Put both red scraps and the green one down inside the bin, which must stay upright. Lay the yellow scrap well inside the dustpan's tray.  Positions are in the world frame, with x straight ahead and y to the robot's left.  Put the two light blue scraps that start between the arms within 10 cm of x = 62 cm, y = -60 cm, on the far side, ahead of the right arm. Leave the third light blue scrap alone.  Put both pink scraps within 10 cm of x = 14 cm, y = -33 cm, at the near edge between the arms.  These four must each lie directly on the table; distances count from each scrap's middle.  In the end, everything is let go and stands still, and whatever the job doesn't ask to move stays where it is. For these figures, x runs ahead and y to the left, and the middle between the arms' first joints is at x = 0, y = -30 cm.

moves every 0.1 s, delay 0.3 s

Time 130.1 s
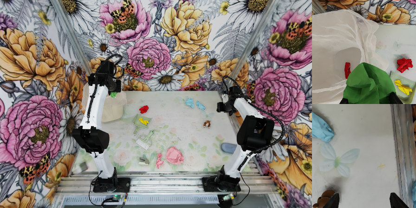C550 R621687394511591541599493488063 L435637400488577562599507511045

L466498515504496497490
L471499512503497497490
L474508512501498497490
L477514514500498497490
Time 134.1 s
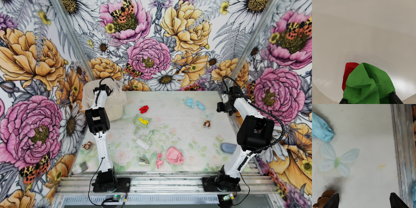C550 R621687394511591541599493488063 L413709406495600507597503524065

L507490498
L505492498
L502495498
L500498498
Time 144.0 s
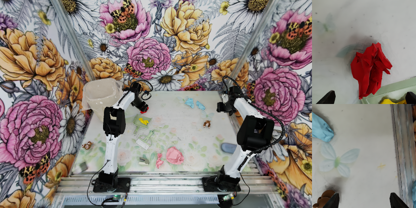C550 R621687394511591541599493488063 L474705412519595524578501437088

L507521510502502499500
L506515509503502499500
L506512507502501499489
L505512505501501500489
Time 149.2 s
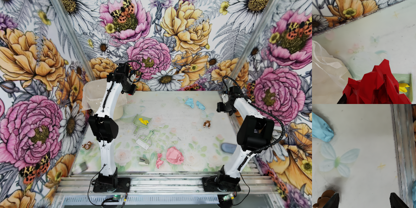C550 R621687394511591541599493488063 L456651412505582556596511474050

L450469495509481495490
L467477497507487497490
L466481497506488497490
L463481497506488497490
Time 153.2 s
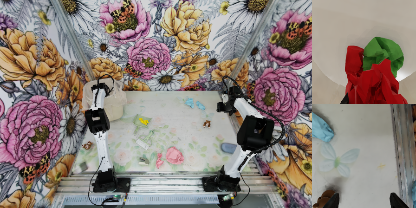C550 R621687394511591541599493488063 L413705402499600500598501522044

L496489501503498501524
L496489499
L496490499
L496491499
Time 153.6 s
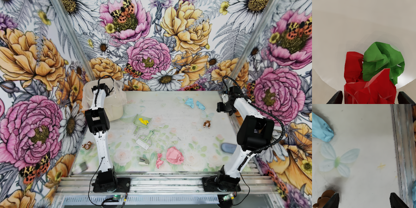C550 R621687394511591541599493488063 L413706403498600502598501522070

L497494499
L498499498
L500501498
L501502499
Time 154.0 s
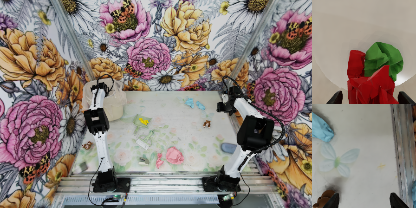C550 R621687394511591541599493488063 L412703403498600504597501523070

hold
hold
hold
L501492499499501499500
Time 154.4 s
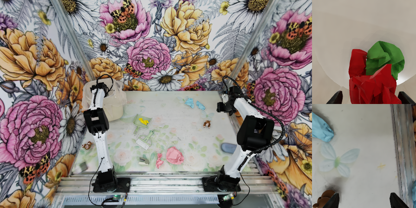C550 R621687394511591541599493488063 L412703403498600504597501523070

L501485499498500499500
L500477503502501500500
L499482503502500500500
L499485502504500501500
L498472509510501502500
L496456516517501504500
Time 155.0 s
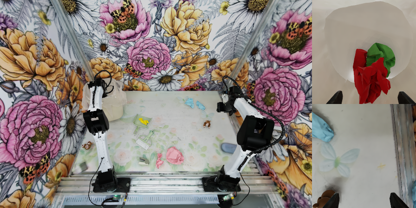C550 R621687394511591541599493488063 L411693405496599510597501524070

L495440520523501506500
L496430518526500506500
L496428515526500507500
L498430513526500506500
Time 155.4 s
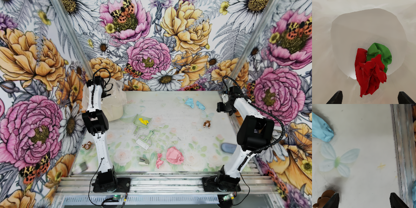C550 R621687394511591541599493488063 L411683407494598520597501524070

L499432511525500506500
L502433508523500506500
L503432508523500506500
L506431503522501505500
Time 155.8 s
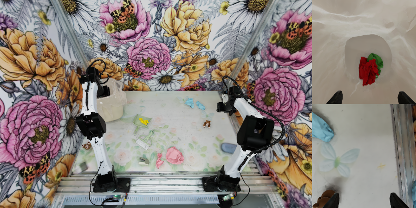C550 R621687394511591541599493488063 L411660407488590543597501524070

L508428499522501505500
L512429487519501504500
L517431476516501503500
L517449474510502502500
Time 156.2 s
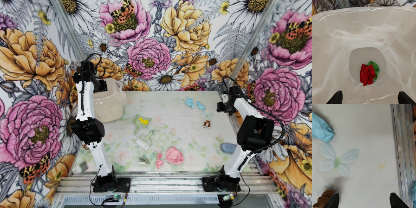C550 R621687394511591541599493488063 L412642405485581557597500525070

L514467478506502501500
L510484485
L508494492500501500500
L507499496
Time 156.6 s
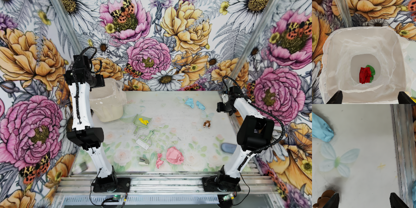C550 R621687394511591541599493488063 L416624396484572567597499524070

L506499499499501499500
L505495499
L505492499
L505493500
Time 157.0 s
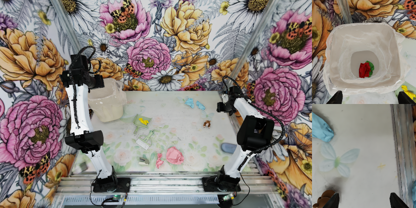C550 R621687394511591541599493488063 L417623391485574565597499524070

L506492500502502501500
L505492502503502501500
L505493504503502501500
L503494506503502501500
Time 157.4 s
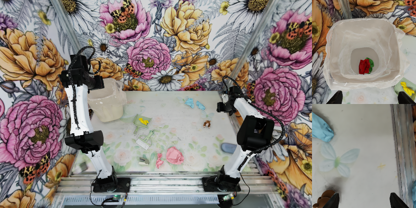C550 R621687394511591541599493488063 L418623389485575564597498525070

L503494507504502501500
L503493507504502501500
L503493508504501501500
L502494508504501501500
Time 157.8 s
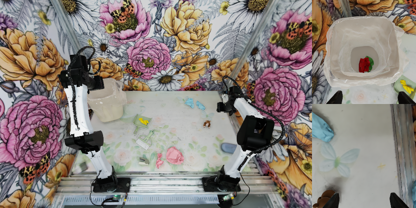C550 R621687394511591541599493488063 L418622388485576563597498525070

L501494508504501501500
L499495507503501501500
L499497505
L499499504
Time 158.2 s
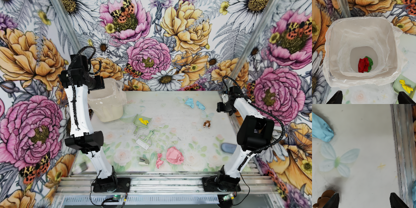C550 R621687394511591541599493488063 L419622388485575565597498524070

L499503504
L499505503
L499505503
L499505503
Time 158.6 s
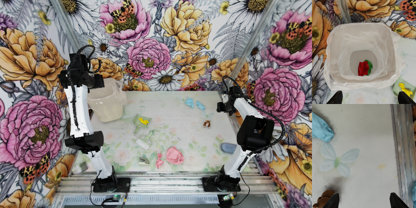C550 R621687394511591541599493488063 L419619389485573567597498524070

L499505502
L500504501
L500502499
L500502499
L500502499
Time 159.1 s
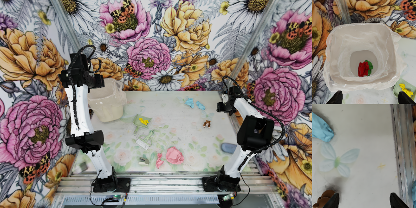C550 R621687394511591541599493488063 L419620390485573567597499523070

L500502499
L500502499
L500502499
L500502499
L500502499
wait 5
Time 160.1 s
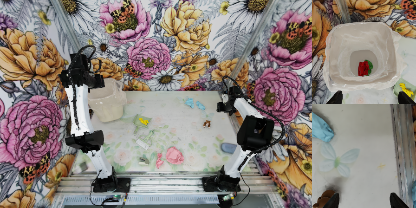C550 R621687394511591541599493488063 L419621390485573566597499523070

hold
hold
hold
hold
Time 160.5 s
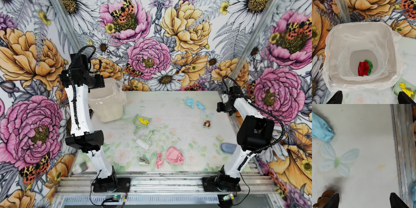C550 R621687394511591541599493488063 L419621390485574566597499523070

hold
hold
hold
hold
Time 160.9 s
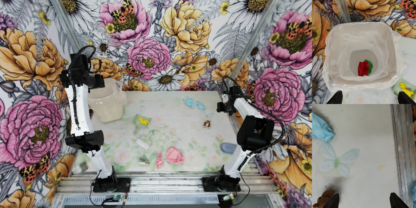C550 R621687394511591541599493488063 L419621390485574566597499523070

hold
hold
hold
hold
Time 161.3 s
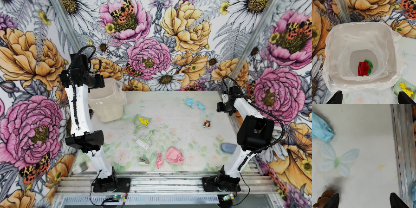C550 R621687394511591541599493488063 L419621390485574566597499523070

done
